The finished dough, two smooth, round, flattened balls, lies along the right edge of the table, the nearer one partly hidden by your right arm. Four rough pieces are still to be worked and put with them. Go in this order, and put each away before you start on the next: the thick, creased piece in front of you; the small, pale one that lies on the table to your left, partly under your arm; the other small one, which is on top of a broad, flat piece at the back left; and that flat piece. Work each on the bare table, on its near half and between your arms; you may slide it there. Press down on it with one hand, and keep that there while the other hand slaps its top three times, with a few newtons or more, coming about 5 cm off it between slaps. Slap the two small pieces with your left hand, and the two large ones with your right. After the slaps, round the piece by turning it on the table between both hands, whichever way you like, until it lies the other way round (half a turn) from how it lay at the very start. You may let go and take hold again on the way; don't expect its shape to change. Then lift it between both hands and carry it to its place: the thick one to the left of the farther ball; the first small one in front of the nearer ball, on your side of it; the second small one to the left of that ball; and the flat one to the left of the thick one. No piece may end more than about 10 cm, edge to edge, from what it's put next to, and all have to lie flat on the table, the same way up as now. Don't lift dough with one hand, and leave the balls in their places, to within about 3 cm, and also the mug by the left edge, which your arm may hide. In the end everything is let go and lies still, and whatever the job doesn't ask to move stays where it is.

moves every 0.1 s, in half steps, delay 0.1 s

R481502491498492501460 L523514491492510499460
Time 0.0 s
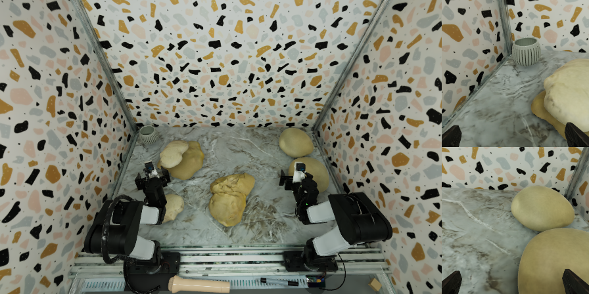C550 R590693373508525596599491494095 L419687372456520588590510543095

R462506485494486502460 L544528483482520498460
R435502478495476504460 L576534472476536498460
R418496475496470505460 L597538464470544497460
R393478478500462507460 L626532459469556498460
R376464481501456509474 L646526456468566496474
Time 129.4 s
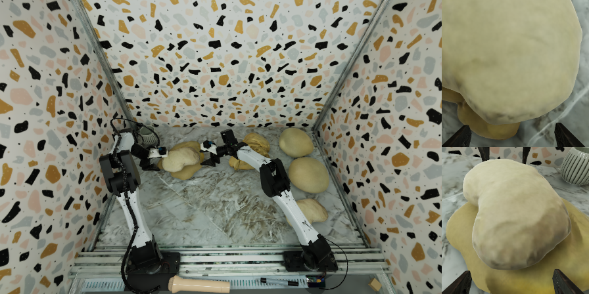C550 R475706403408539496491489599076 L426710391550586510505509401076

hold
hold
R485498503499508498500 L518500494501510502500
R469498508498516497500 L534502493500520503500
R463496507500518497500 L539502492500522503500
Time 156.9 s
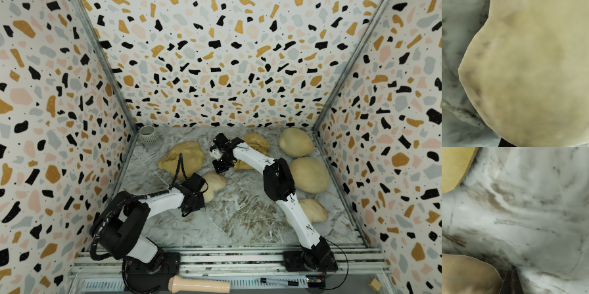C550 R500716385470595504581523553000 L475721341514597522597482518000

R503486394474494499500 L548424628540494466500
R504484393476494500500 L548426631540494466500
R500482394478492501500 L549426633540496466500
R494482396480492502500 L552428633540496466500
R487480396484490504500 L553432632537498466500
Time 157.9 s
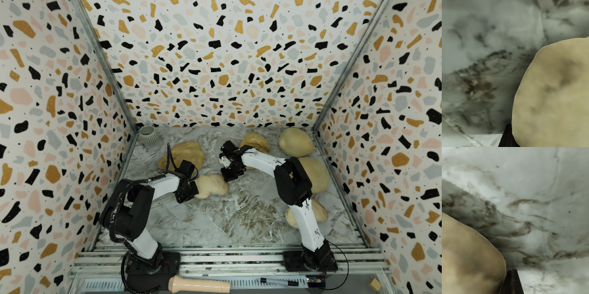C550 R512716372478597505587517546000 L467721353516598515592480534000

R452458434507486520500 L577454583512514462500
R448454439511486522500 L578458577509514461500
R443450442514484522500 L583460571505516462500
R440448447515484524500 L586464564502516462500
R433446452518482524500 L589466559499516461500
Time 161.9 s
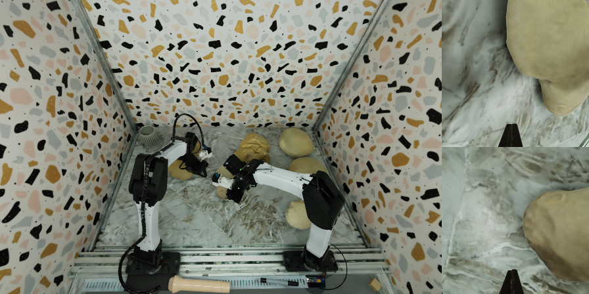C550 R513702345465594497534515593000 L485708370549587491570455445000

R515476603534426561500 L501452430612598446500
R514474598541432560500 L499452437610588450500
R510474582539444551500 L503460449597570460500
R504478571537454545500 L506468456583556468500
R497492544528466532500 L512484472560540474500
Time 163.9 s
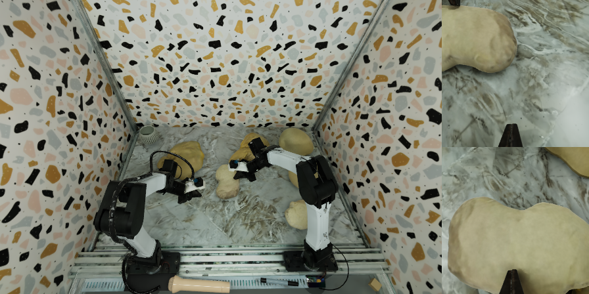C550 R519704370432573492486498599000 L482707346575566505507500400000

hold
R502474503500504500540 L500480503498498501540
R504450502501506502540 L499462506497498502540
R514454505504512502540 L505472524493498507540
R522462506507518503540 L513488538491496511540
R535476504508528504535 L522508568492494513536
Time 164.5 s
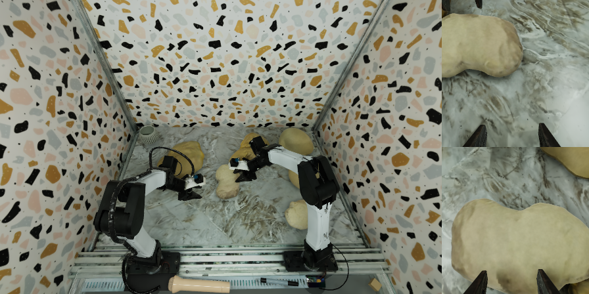C550 R520701371432573493488498599056 L483702350575566506507501400057

R543492501508532504516 L528528586493492517517
R548506498508536504500 L530534599496488518500
R548510502509538506500 L533532607500488517500
R542512504511532505500 L529528595502488516500
R535510507511528502500 L524526584502490513500
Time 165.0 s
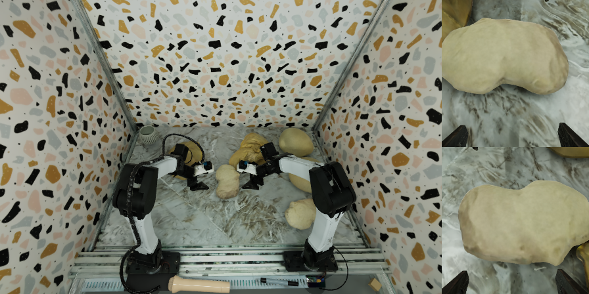C550 R530703367430571504506500600082 L490706367572570506508500400083

R519522509509518499500 L514530554501492512500
R508536504505512496500 L510534535501494509500
R502522506505506496500 L502526513500496507500
R502514506505504496500 L495514504499496506500
R502510503503504498500 L494506505502496506500
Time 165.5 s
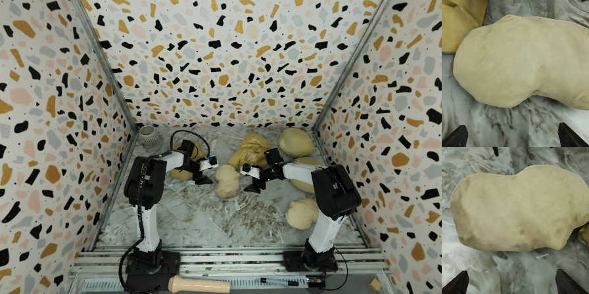C550 R532706366429569510513499599082 L494710375570571507509500400083

R504512502 L495506504502496506500
R503512500 L494506502502496506500
R503514500 L494506502500496507500
R504514499 L494506502499496506500
R504514499 L493506500499496506500
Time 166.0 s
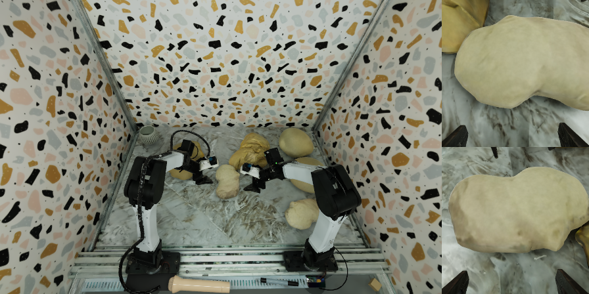C550 R532706367428569511514498599082 L494710375570571507510501400083

R503514498 L493506500499496506500
R503510500 L494504499
R502506503 L497502500
R502502503
hold
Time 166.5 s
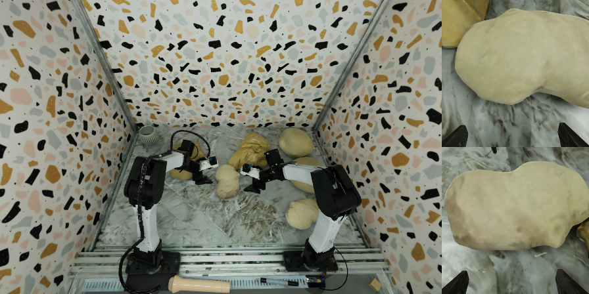C550 R533708366429570512515498599082 L493711376568573508511500401083

hold
hold
hold
L502496499
hold
hold
L501496502
L501496502
L501496502
L501496502
L501496502
L501496502
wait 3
R499502498501490502500 L502506499500508497500
R497504500502484503500 L502514499500514497500
R496508501502482503500 L501524504502514496500
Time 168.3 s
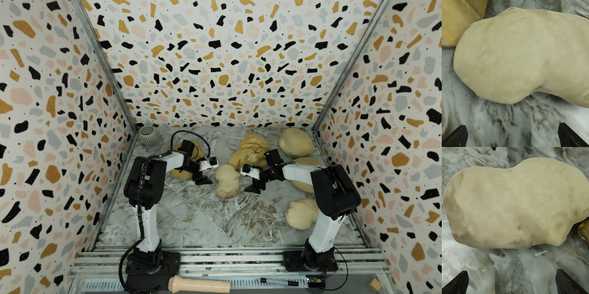C550 R533709366430571511514498599082 L493711375568573508511501401083

R495506504502484506500 L500534510502514496500
R497508502502488506500 L496550505498510497500
R498510501500490507500 L497556502496508498500
R498508504501494504500 L497548502496504498500
R498502511501498504500 L495540504494502499500
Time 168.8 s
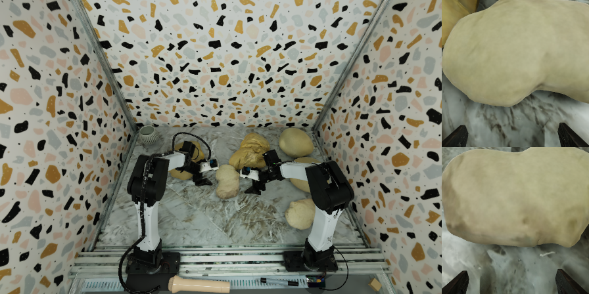C550 R533714366430572506507499600082 L494715375568573505505503400083

R478504511502506503500 L512530503494498499500
R460510506504512502500 L531526502494496502500
R458516503503510500500 L536528501492496503500
R460524496500504500500 L534532495492496506500
R471512508503502500500 L522532496491496504500
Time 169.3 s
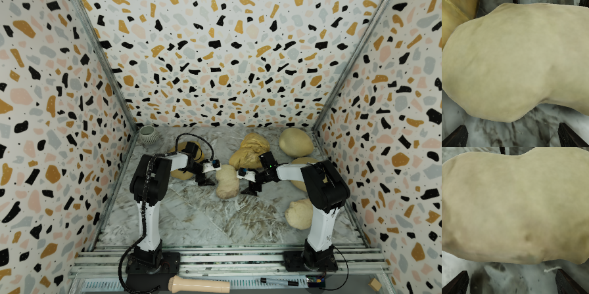C550 R528716366430571507509499600082 L497716376569572506505503400083

R476500515 L522530496492498503500
R471490518509498506500 L533524488490504497500
R461482521513496511500 L542518480491508491500
R449466522517492517500 L554512469489514485500
R438450527522488524500 L566506458485518479500
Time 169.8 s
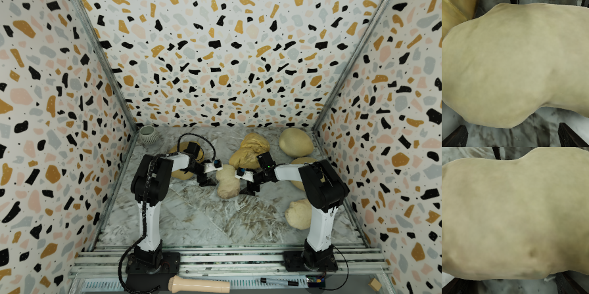C550 R527716367430571508510499599082 L498716375568573505507501400083

R438450527522488524500 L564506459485518479500
R438452527522488524500 L561506458486516481500
R440452526522488524500 L560506459486516481500
R440452526522488524500 L560506459486516481500
R440452526522488524500 L560506459486516481500
R440452526522488524500 L560506459486516481500
R440452526522488524500 L560506459486516481500
R440452526522488524500 L560506459486516481500
R433440516520484528500 L556514437474518482500
R425428505516480533500 L553522413462518485500
R430430499518486529500 L549512403466522483500
R434428491519490526500 L543502395470526482500
R432426478519496526500 L539500383472530481500
R431424469519502523500 L534500372470532479500
R428420465519510526500 L538504381470538479500
R428414468519518530500 L544508390469542481500
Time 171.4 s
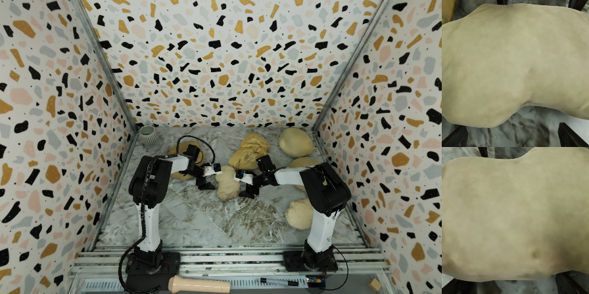C550 R527716363433573512516498599082 L498716369568573500501500400083

R431408476523526535500 L548508399469550481500
R431404483525530538500 L550506405468552483500
R431400490525532541500 L550506409468552483500
R431396493528530542500 L549508410467550485500
R430396499529524543500 L547510414467544485500
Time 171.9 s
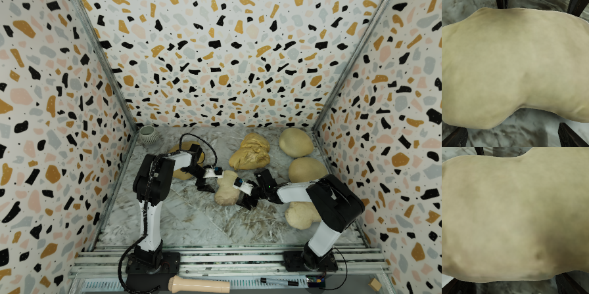C550 R526717353438574525535498594082 L499716364567573487482499402083

R430396501530520542500 L545512418466538487500
R430396509530510542500 L540514422467530489500
R431396510531504539500 L539516425467526489500
R458430503519500526500 L520510463483514493500
R486464491508498511500 L500506500498504497500
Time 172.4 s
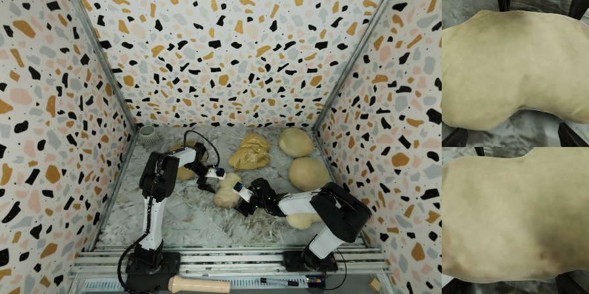C550 R525717346443574536552498586082 L501715362564573476466499406083

R510478480502498506500 L482504513502498499500
R534492468496500498500 L466500522504492502500
R533480471496494495500 L463488514500488503500
R522462479500486493500 L462478505494484502500
R520448493503470488500 L467464499494478499500
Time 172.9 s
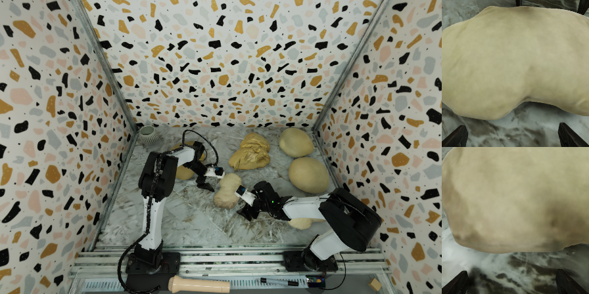C550 R529716341445576533551500586082 L499714364565573479467502406083

R523442501503456480500 L474460499495472494500
R522450521498436477500 L476462483497464490500
R523468528493418473500 L478464474498458484500
R516478545489404481500 L482474458498456480500
R510482547486396491500 L490478455497456475500
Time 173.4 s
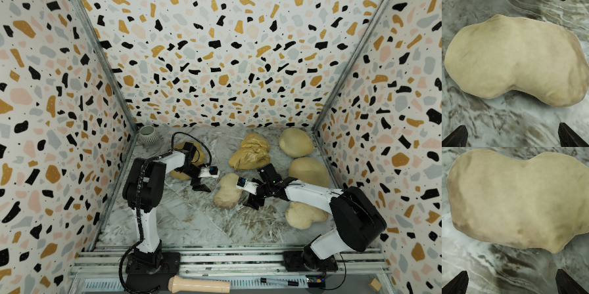C550 R532706350448583518526495597082 L494707360569571492484503401083

R506478550487402507500 L496490454498462474500
R503470549490410520500 L499496454497468475500
R504478539490428524500 L503500463498476477500
R500484534492444523500 L503502470499482481500
R497500512493462517500 L509516481497490485500
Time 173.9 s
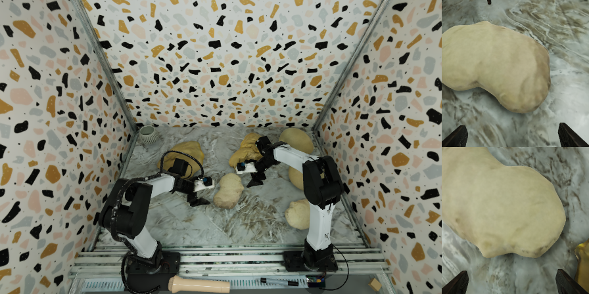C550 R532705371445583490477496597082 L492706346577564506505502400083

R491510501493474515500 L509532486494496492500
R493508487491486509500 L508524497495500494500
R495504486494494505500 L504516499496500498500
R498494487494498505500 L502510499
R497490490495500504500 L503510498
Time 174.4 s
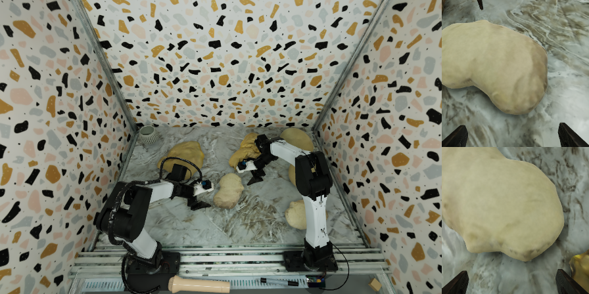C550 R531708373443580482465496594082 L493708345579561509509503400083

R497490490495500504500 L502510496493500497500
R497490490495500504500 L502510496
R497490490495500504500 L500510497
R497490490495500504500 L500510497
R499492491 L500510497
R498494494 L500508497
